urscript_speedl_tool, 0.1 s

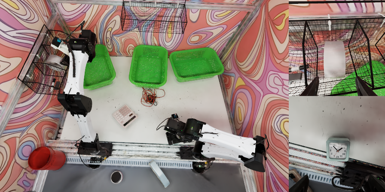R 191 846 178, -3 100 9, 97 0 24, 91. L -412 605 533, -88 43 18, 18 -4 98, 54. Camera 963, 1 89 46, 100 -1 0

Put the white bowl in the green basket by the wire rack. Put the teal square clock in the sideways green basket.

speedl(in_tool([0.000, 0.000, 0.000, 0.00, 0.00, 0.00]), a=5) # right
rq_move(0) # right
speedl(in_tool([0.000, 0.000, 0.000, 0.00, 0.00, 0.00]), a=5) # left
rq_move(103) # left
